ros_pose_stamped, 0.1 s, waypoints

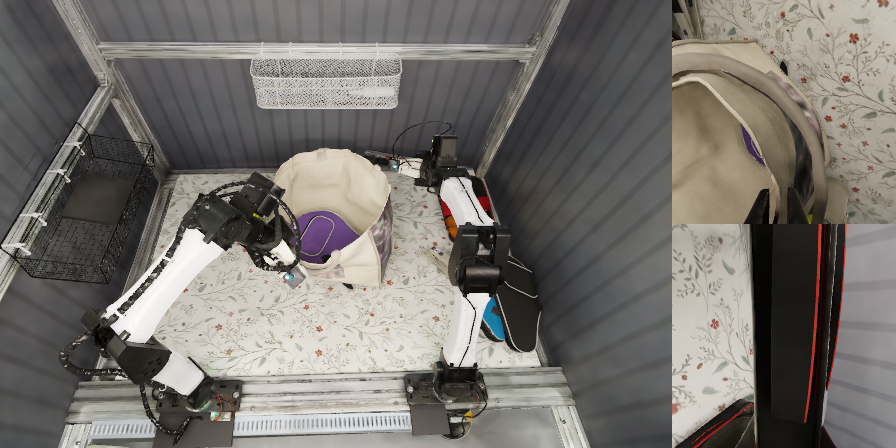R 599 -297 189, 79 12 -60, 61 -12 78, 22. L 243 66 287, 21 -42 -88, -47 75 -47, 9. Camera -161 -16 970, 57 -3 -82, -3 -100 1
right_pose: {position: {x: 0.5987, y: -0.2974, z: 0.1886}, orientation: {x: 0.653, y: 0.612, z: 0.367, w: 0.254}}
right_gripper: {position: 0.0220}
left_pose: {position: {x: 0.2430, y: 0.0664, z: 0.2870}, orientation: {x: -0.266, y: 0.933, z: -0.239, w: 0.046}}
left_gripper: {position: 0.0094}

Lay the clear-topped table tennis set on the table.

right_pose: {position: {x: 0.6243, y: -0.2666, z: 0.1546}, orientation: {x: 0.622, y: 0.654, z: 0.373, w: 0.214}}
right_gripper: {position: 0.0000}
left_pose: {position: {x: 0.2433, y: 0.0665, z: 0.2875}, orientation: {x: -0.268, y: 0.933, z: -0.235, w: 0.048}}
left_gripper: {position: 0.0000}
